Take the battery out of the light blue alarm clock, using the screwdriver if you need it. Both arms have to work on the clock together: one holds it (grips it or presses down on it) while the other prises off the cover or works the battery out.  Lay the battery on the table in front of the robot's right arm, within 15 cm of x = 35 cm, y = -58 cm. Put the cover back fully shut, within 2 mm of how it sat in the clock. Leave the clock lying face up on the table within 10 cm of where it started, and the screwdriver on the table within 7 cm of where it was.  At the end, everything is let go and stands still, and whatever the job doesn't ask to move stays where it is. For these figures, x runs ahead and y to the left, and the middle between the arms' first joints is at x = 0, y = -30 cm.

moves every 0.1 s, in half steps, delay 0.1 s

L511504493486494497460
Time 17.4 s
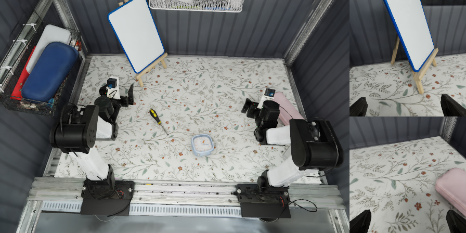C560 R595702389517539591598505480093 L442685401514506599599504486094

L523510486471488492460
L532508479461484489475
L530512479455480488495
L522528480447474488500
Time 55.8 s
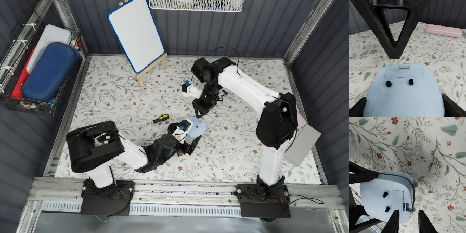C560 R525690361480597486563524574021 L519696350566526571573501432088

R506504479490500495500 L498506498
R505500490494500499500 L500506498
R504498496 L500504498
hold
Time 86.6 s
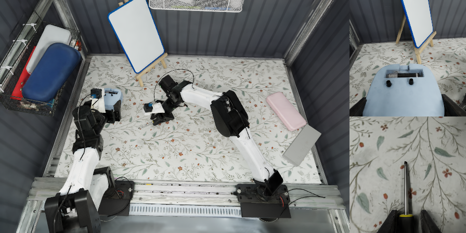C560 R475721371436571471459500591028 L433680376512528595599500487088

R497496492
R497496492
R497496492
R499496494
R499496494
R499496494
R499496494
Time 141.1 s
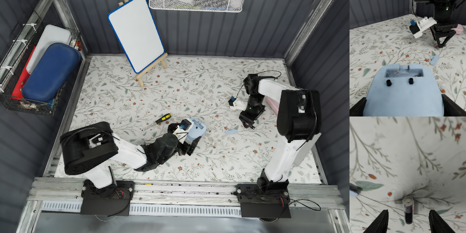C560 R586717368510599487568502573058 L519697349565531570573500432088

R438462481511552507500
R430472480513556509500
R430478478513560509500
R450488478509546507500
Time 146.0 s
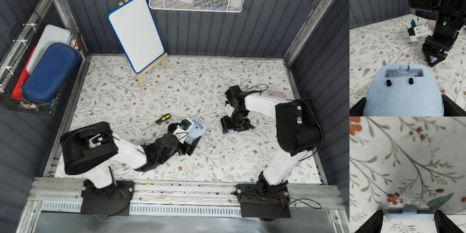C560 R565722360499600499599501516062 L519697349565531570573500432088

hold
R502502502500500498495
R502502500500500498495
R502502500500500498495
R502502500500500498495
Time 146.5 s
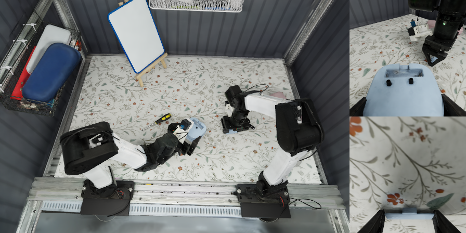C560 R565722360499600499599501516057 L519697349565531570573500432088

R502502500498500498495
hold
hold
hold
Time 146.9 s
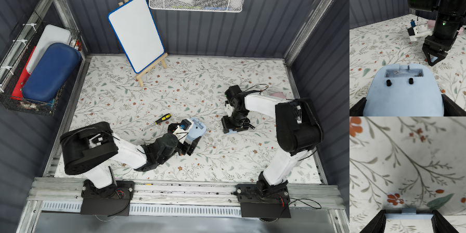C560 R565722360499600499599501516054 L519697349565531570573500432088

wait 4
R498478498500502500495
R494456499498504502508
R486428499496512504500
R476404500497520506500
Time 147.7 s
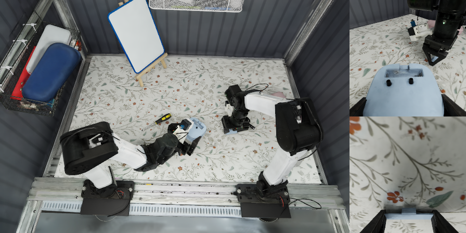C560 R565720360499600497599501515054 L519697349565531570573500432088

R472398496497524506500
R467392487495528508500
R466388481493532511500
R464384481493534511500
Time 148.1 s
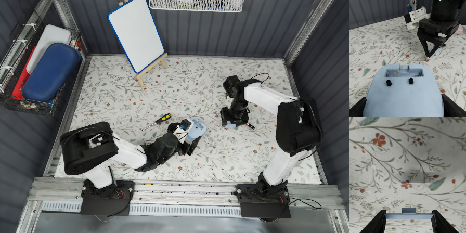C560 R561709362498600495600503504054 L519697349565531570573500432088

R458384479491540511500
R454386476489544511500
R464412473489536509500
R461432471483540508500
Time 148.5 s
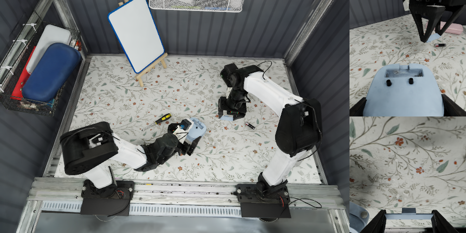C560 R554695364492600494599507487054 L519697349565531570573500432088

R457448470478544506500
R444458475477550508500
R436468477477554508500
R436476477474554506500
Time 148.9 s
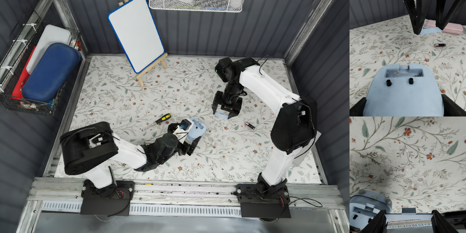C560 R547689363488599488594508467054 L519697349565531570573500432088

R436480479476554506500
R438484479478550506500
R440484479482546506500
R458482483488532505500
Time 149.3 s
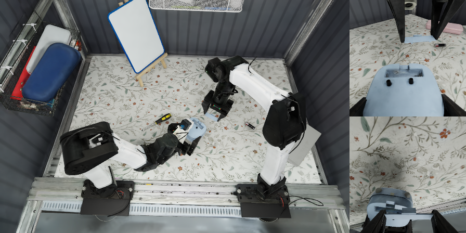C560 R537690361483597481583504445054 L519697349565531570573500432088

R463486487490524505500
R467488491494518504500
R465490493497516506500
R471488494499510506500
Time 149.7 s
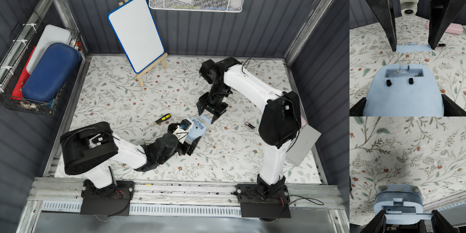C560 R532691360481596478576500435054 L519697349565531570573500432088

R476488496501508506500
R480490496502504504500
R479492494
R479494492
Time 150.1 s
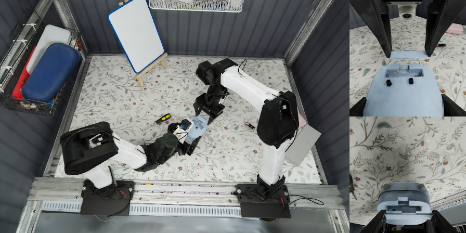C560 R529692359480595478574500433054 L519697349565531570573500432088

R481496494500502504500
R485498493
R489496493
R493492493
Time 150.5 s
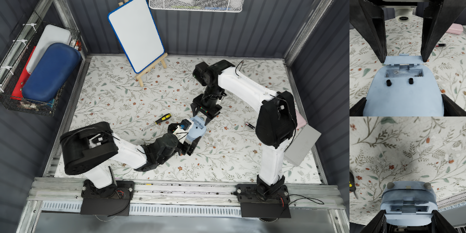C560 R526694359479596479574501432054 L519697349565531570573500432088

R495490490
R497488490
R497488490
R497488490
R499490490
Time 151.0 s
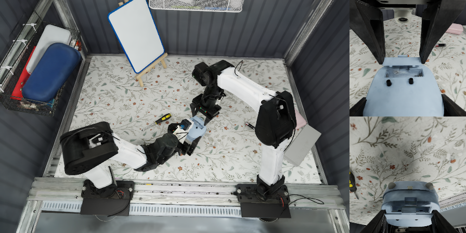C560 R526694359479595479574501432054 L519697349565531570573500432088

R499490492
R501490494
R502488498
R502488498
